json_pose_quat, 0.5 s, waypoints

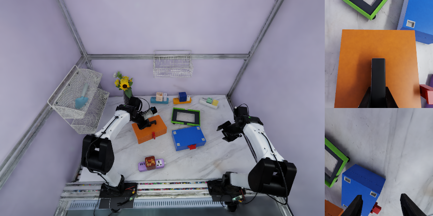R 269 -313 142, 29 18 -94, -81 -48 -34, 55. L 341 138 153, 19 -50 -85, -90 -42 4, 16. Camera -128 63 874, 64 -1 -77, -2 -100 0
{"right": {"position": [0.269, -0.313, 0.142], "rotation": [0.151, -0.855, 0.489, -0.084], "gripper": 0.055}, "left": {"position": [0.341, 0.138, 0.153], "rotation": [0.166, 0.814, -0.510, 0.223], "gripper": 0.016}}

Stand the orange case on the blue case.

{"right": {"position": [0.268, -0.313, 0.142], "rotation": [0.150, -0.855, 0.489, -0.084], "gripper": 0.056}, "left": {"position": [0.331, 0.061, 0.203], "rotation": [0.187, 0.787, -0.534, 0.246], "gripper": 0.000}}
